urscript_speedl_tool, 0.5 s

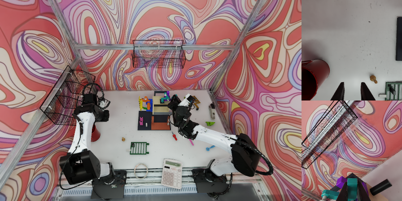R 159 583 513, 2 -2 100, 71 71 0, 12. L -292 690 426, 4 91 41, 100 -5 2, 22. Camera 890, 1 77 64, 100 -1 0

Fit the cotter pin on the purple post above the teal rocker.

speedl(in_tool([-0.005, 0.000, 0.000, 0.00, -0.02, -0.02]), a=5) # right
rq_move(255) # right
speedl(in_tool([0.000, 0.000, 0.000, 0.00, 0.00, 0.00]), a=5) # left
rq_move(191) # left
